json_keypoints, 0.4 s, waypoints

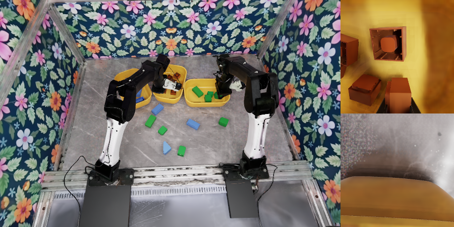R 413 -253 40, 1 1 -100, -100 -3 -1, 31. L 461 66 46, 23 -12 -97, -94 24 -25, 20. Camera -156 36 896, 48 -1 -88, -4 -100 -1
{"right": {"points": [411.7, -254.3, 160.1, 438.3, -252.0, 40.3, 387.2, -253.7, 39.8]}, "left": {"points": [433.1, 81.0, 161.7, 441.8, 70.8, 40.8, 479.2, 61.3, 50.9]}}

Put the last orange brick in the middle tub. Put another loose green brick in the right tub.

{"right": {"points": [408.3, -255.4, 170.1, 444.4, -252.9, 51.1, 379.6, -255.1, 49.1]}, "left": {"points": [429.7, 81.8, 173.1, 432.4, 72.5, 50.2, 485.8, 59.1, 65.6]}}
